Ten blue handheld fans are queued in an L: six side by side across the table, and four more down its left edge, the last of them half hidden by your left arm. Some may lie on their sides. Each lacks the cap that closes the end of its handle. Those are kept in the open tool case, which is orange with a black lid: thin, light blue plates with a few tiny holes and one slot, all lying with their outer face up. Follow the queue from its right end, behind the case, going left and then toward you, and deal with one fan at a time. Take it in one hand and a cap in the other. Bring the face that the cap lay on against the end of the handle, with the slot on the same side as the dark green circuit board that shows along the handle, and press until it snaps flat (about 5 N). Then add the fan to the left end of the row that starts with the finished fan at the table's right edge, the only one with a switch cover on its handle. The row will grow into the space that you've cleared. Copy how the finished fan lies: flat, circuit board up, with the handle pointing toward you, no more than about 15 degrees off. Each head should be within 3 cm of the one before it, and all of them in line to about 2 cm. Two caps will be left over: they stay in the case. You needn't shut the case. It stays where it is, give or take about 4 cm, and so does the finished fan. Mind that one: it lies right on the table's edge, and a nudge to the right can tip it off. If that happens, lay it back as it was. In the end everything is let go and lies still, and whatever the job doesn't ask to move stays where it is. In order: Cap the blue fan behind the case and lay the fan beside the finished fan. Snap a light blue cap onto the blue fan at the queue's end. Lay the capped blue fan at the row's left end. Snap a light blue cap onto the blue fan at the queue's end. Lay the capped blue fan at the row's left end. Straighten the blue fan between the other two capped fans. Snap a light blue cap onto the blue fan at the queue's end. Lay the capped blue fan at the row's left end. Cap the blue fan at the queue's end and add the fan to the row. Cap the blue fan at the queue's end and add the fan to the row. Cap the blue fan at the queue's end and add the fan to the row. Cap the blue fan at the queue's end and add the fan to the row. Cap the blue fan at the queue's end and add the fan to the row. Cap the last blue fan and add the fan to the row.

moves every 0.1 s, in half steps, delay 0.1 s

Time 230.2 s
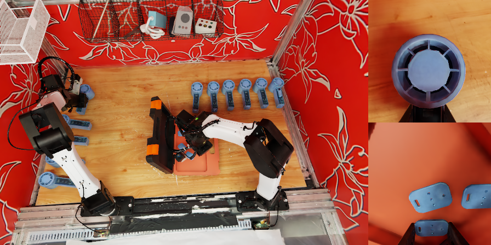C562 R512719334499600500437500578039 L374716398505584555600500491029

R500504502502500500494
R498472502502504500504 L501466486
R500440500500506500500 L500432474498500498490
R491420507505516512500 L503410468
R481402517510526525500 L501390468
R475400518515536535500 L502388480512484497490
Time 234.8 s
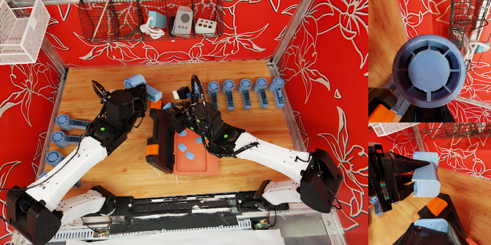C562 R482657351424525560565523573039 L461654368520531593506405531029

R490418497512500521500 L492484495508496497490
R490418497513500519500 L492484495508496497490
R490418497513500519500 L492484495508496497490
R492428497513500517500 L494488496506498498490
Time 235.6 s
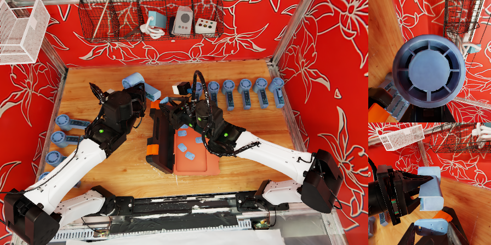C562 R480648351422515561563525574039 L460651368518528594504404527029

R502496498
hold
hold
R500504500
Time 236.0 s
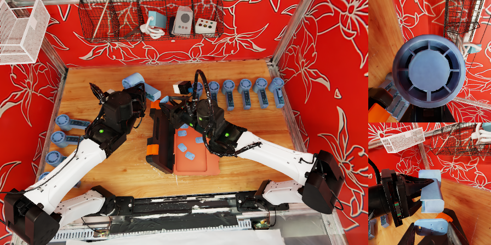C562 R481647351422514561563525574039 L460651368518528594504404527029

R500506500
R500506500
R500506500
R500504500
R500504500
R500504500
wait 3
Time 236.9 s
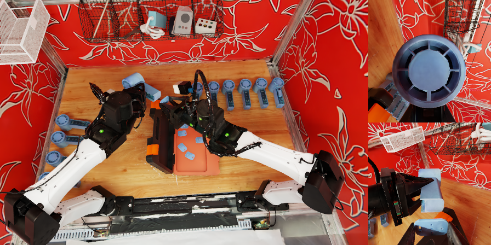C562 R481647351422515561563525574039 L460651368518528594505404527029

R496500506502500502500
R491500509502498504500
R487500513
R487500515
R483502517
R483504517
R485504517
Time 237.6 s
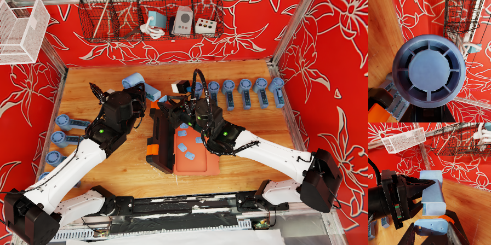C562 R479647352422514560562525574039 L460651368518528594505404527029

R489506513
R493506510
R495506510
R495506510
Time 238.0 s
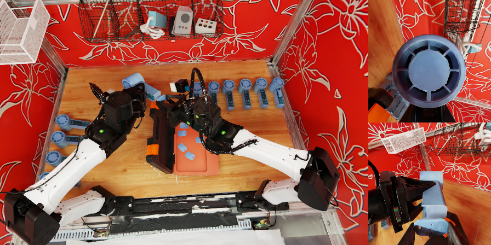C562 R478647352421514560562525575039 L460651368518528594505404527029

R495506508
R498504506
hold
hold
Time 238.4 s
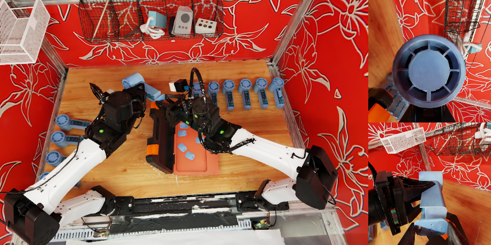C562 R477647353421513560562526575039 L460651368518528594505404527029

hold
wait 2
R498502504
R493500508
R491500509
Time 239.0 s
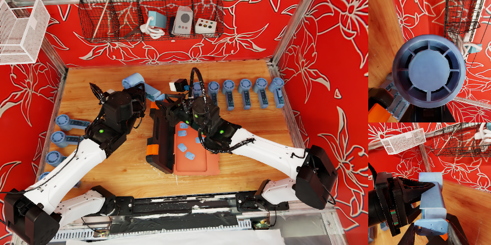C562 R477647354421513560562526575039 L460652368518528594505404527029

R489500509
R489500507
R489500507
R483502513
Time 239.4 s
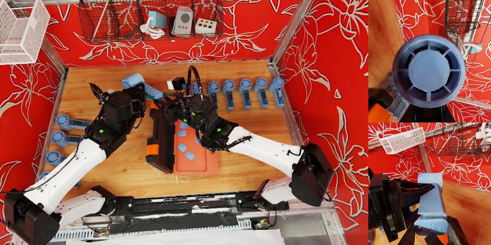C562 R475648355421514560562526574039 L460652368518528594505404527029

R479502516500502502500
R474504520
R472508520500504502500 L512500497
R470510522 L520500496500508498490
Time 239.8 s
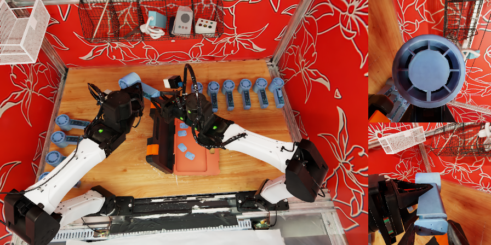C562 R472648357421514560561526575039 L457651369513528595504404527029

R468512524 L527500492498512496490
R470514528502502500500 L535498491498518496490
R470514528502500500500 L541498489498520494490
R478512522 L549496486500524494490
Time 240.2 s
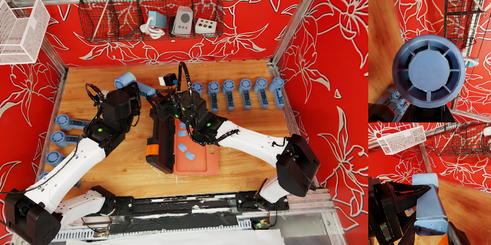C562 R468649360421513559561527575039 L453652370506528596504404528029

R483512515 L557496484500528494490
R489512511 L566496483501532492490
R491510511 L570496483499532492490
R491512511 L570496483499532492490
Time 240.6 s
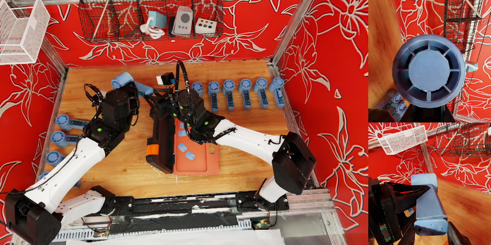C562 R467649361420513558560527576039 L451652370502528596504404528029

R491510511 L570496483501532492490
R500508504 L570494483501532492490
R510506499 L570494483501532492490
R517502493 L570494483499532492490
R525500488 L570494483501532492490
R523502488 L568494483501532492490
R523500488 L561494487499530492490
R521498488 L551496488499526492490
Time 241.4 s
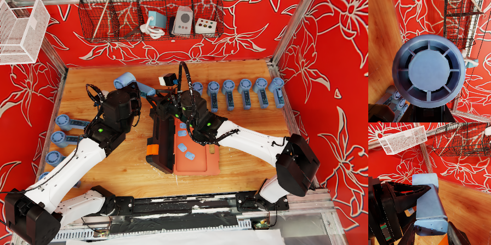C562 R469649360420513559560527575039 L453652369506528596504404528029

R521496486 L547496490498524494490
R517496487 L541496489500522494490
R517496487 L533496491500518496490
R519494489 L527496492500514496490
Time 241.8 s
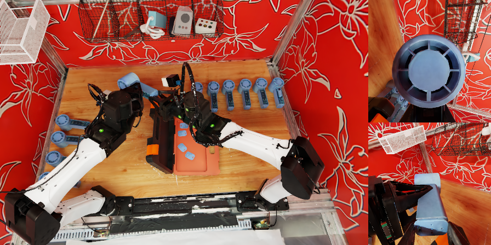C562 R471649359420514559560527575039 L456652369511528595504404528030

R519494489 L525496494500512496490
R519494489 L519496493500510498490
R513494491 L512496495500508498490
R511494493 L510498497500506498490
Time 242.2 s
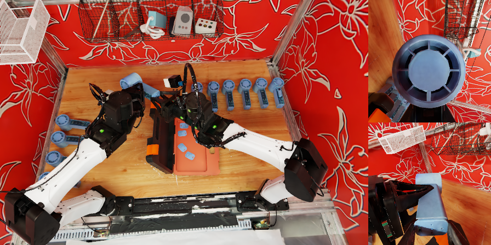C562 R473649358421514559561527575039 L458652368515528595504404527030

R507494492 L506498498
R507494492 L506498498
R507496492 L506498498
R506494494 L506498498
R506494494 L504498498
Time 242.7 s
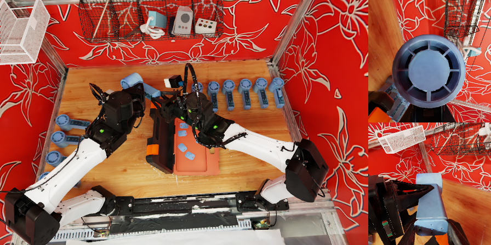C562 R473649357421514559561527575039 L459652368516528595504404527030

R506496496
R504496498
R502496498
L496498500
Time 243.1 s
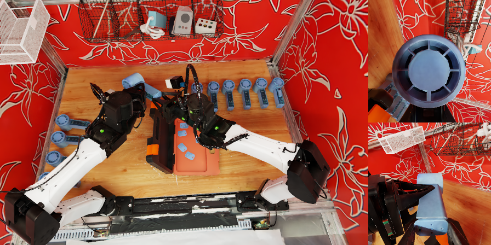C562 R474648357421514560561527574039 L460652368518528594504404527030

L496500500
L496500500
L496500500
L496500500
L496500500
R500500502500500500516 L496502500
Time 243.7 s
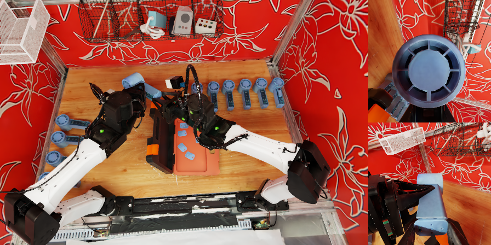C562 R474648357421513560561526575039 L460651368518527594504404527030

R500500502500500500516 L496502502
R500500502500500500512 L496502502
R502504506 L496502502
R504504506 L496502502
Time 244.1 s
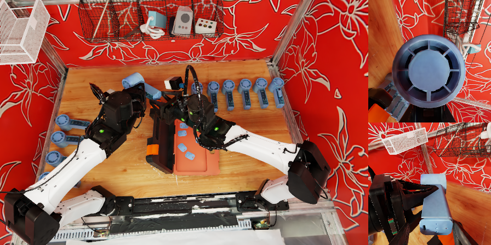C562 R473647356420512559560526576054 L460651368518527594504404527030

R504504506 L496502502
R527506490496504498500 L483508515498500506490
R552510474496504496500 L470514530495502510490
R552510474494504496500 L467514532495502510490
R560524481493504489500 L457516557494490524490
R561546489487504481500 L462516577491486535490
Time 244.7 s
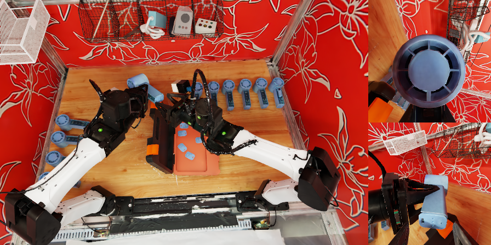C562 R479646352421510560561525576054 L463653368529530591509405529030

R573578492482506473500 L475512592492486546490
R575588492478504470500 L475512594492486552490
R575588492478504470500 L477512588494486554490
R573586490478504470500 L481512585494488556490
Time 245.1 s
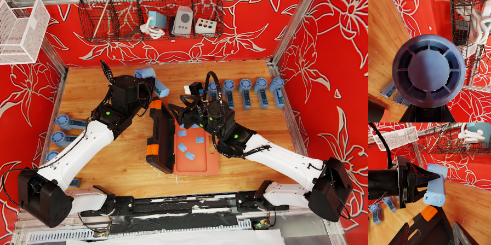C562 R491650353425517564566522571054 L469654378530540587527409532030

R573586488478506470500 L483516583493488558490
R573586486478506472500 L488520581495490560490
R575588488476506472500 L488528579495490562490
R575588488476508474500 L484534577495490564490
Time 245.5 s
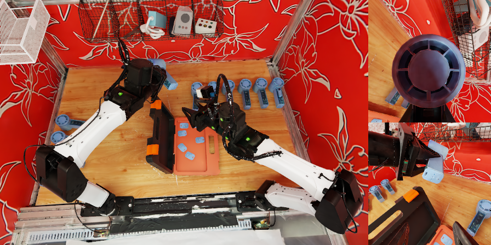C562 R503657354432526568573517566054 L478654387531548582548417530030

R575588486476508474500 L480540575495490564490
R575588484476508476500 L476544570495490564490
R575586484476508476500 L471552566495490564490
R576584482476510478500 L469560564493490566490
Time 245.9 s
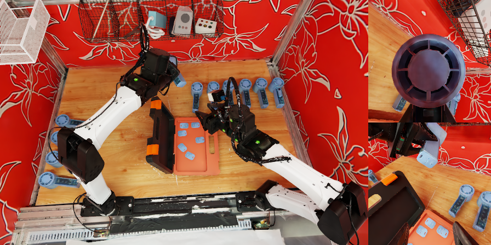C562 R515665354440535572579513560054 L487658394529556577568431525030

R574582480474510478500 L463570559493490566490
R574582478474512478500 L459576557491490565490
R576582478473512480500 L452586550489490565490
R576586476471512480500 L448590548489490565490
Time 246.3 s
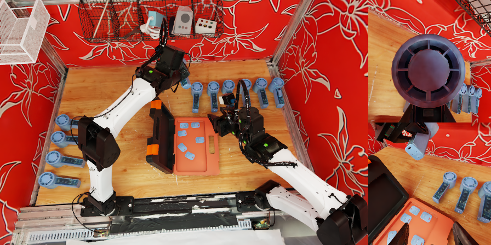C562 R528672355449543575585509552054 L495665398524566571583448519030

R578586476471514480500 L442594544489490563490
R574582474469514482500 L439598539489490561490
R575582470469516484500 L431600537489490559490
R577582466469518484500 L427600536489490557490
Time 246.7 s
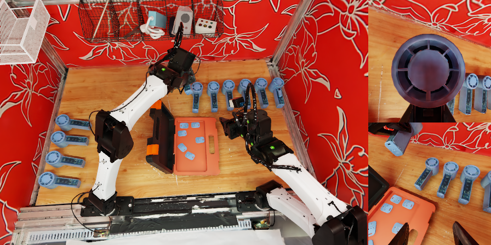C562 R540680355462551577591505542054 L499677399517575564593467514030

R575582464469516486500 L425596536492488556490
R569576463469516486500 L425586536494486550490
R561570465469514490500 L425576536499484544490
R549562464471512492500 L425564536501482538490
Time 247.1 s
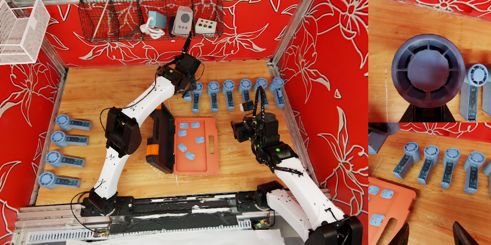C562 R553687353474559577595501531054 L499690399510582556598482510030

R541558465472510494500 L425554540503482536490
R531552464474508496500 L425548540505480535490
R521546468476506498500 L425540540507480533490
R516542469478504498500 L423536538508478531490
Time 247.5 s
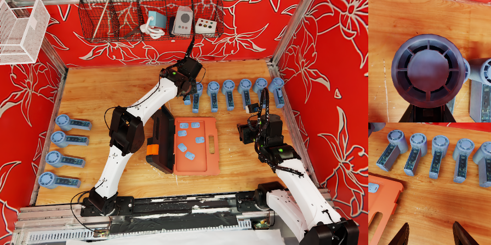C562 R559691352481563575597499525054 L499696399507585553599487507030

R514540469480504500500 L423536536508478529490
R516540469480506500500 L423540536508478529490
R514538469480506500500 L421546534508476531490
R514538471480506500500 L421550534506476531490
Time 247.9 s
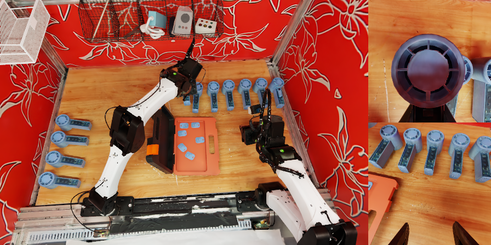C562 R562692351484565575597498523054 L499698399507585552599488507030

R512538473480504500500 L423548534508476529490
R508536473482504503500 L423542536508478529490
R502534472482502503500 L423538536508478527490
R500532472482500503500 L425528538510478527490
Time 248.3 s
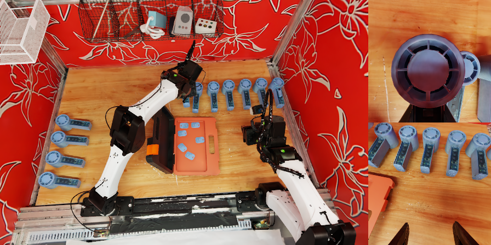C562 R564693351486565574598498521054 L498700398505586551599489507030

R500530474482500503500 L425528538510476527490
R500530474484500503500 L425528536510476527490
R498526478486500503500 L425528536510476527490
R497520482488500503500 L431526533508478525490
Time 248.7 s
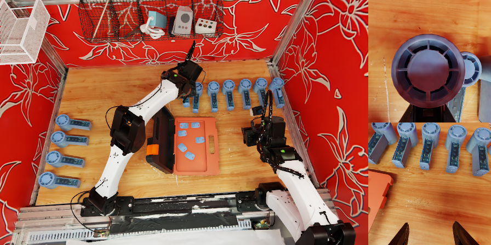C562 R564695350486568572598498520054 L498701399504586551599491508030

R497512488492500503500 L438516529508480523490
R496506494 L450502524509484519490
L467490515511488513490
L481484509509494509490
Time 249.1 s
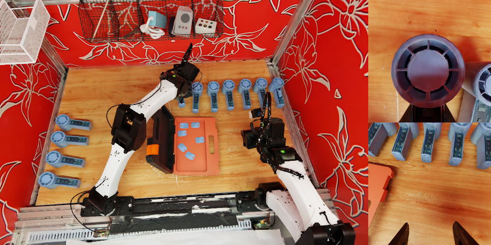C562 R564697347486571569598500521054 L491706402495585552599498513030

L490484503508496507490
R500498504 L496484502506498502490
R500498504 L500484500
L502486500
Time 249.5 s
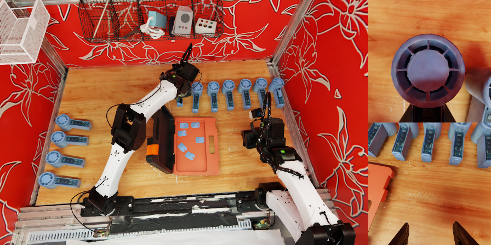C562 R564697347485571569598501520054 L489706403490584554599502516030

L502486500
L504484500
L504484500
R500496502 L504484500
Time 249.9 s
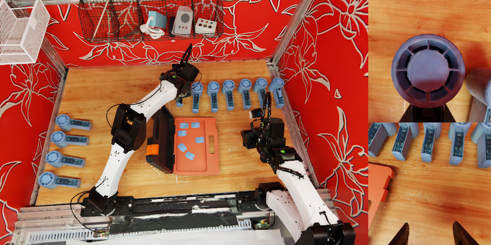C562 R564698347485571569598501520054 L489706403490584554599502516030

R500496502 L502486500
R500496502 L502492500
R500496502
hold
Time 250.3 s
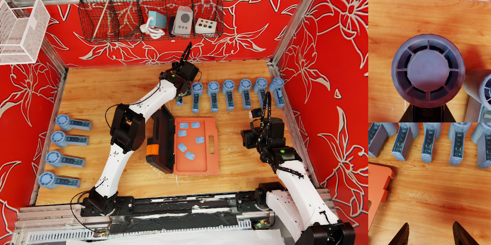C562 R564697347485571569598501520054 L489704403490583555599501516030

L502504498
L502504498
L500504498
L500504498
L500504498
L502504498
L502504498
hold
L512506495500502498490
L525510494500504498490
L535512489502506496490
L545512487502508496490
L533526491502506496490
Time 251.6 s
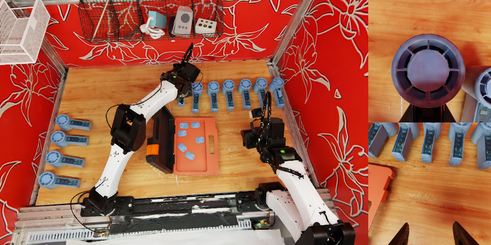C562 R564697348485571569598501520054 L492705402492583555599500514030

L520534498
L506532502
L504526504
L505522508
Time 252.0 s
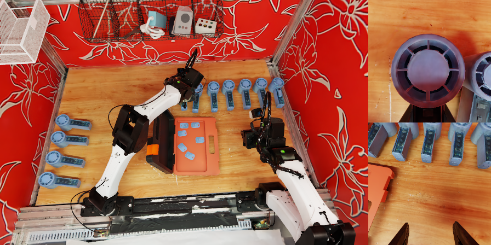C562 R564697348485571569598501520054 L495709400494583555599499512030

L504524506
L504522504500500500490
L504522504
L504520504
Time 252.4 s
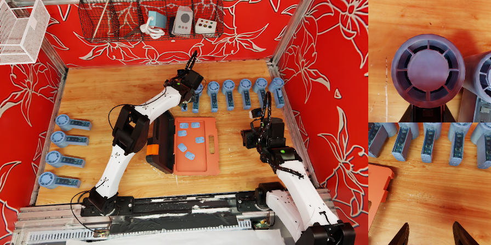C562 R564697348485571569598501520054 L495711400495583556599498512030

L502526504
L500534502
L500534500
L498534500
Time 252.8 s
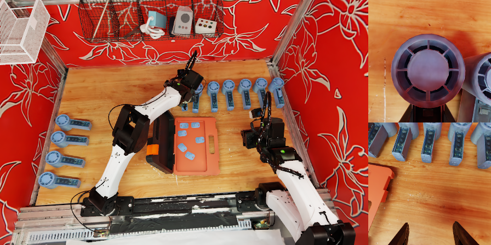C562 R564697348485571569598501520054 L495712400495583556599498512030

L500532500
L500530502
L500528502
L500524502
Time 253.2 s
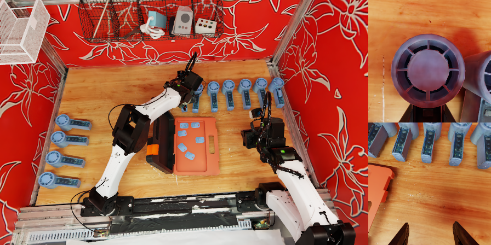C562 R564697348485571569598501520054 L495713400495583556599498512030

L500524502
L500524500
L500524500
L498524500
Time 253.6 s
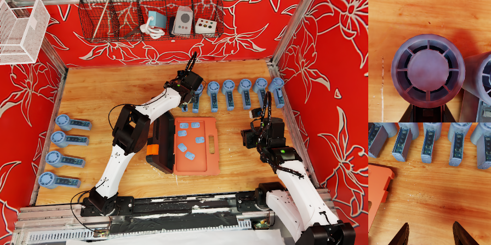C562 R564697348485571569598501520054 L495713400496582557599497512030

L498522498
L498514500
hold
hold
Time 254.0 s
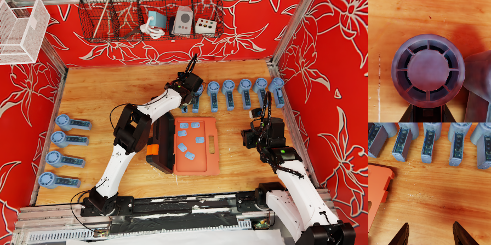C562 R564697348485571569598501520054 L495716400495583556599498512030

hold
L500502500500500502516
L500502500500500502516
L500502500500500502515
hold
L500494500
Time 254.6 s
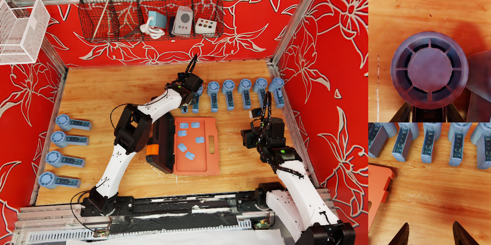C562 R564697348485571569598501520054 L495717400494583555599499512044

L500492502
L500492502
L496486496498500502500
L491482489494500504500
R488502501496492496485 L489456485494500506500
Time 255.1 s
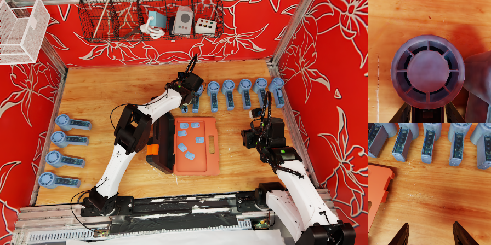C562 R564697348485571569598501520054 L495716400494583555599499512045

R476502500493482491485 L489430485494500506500
R476504500491482491491 L491432487
R474508496489478489500 L490426497499494492500
R475514492487478489500 L488426503501488484500
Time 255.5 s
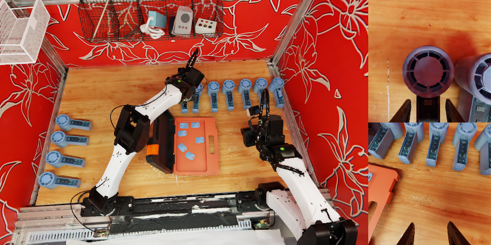C562 R561695349483571568597499525040 L495709400493584554599500512045

R469514490485474487500 L471418516504480474500
R465510491487470487500 L454408528505474466500
R465510491487468487500 L428416524503470466500
R465512491485468487500 L418416522503468468500
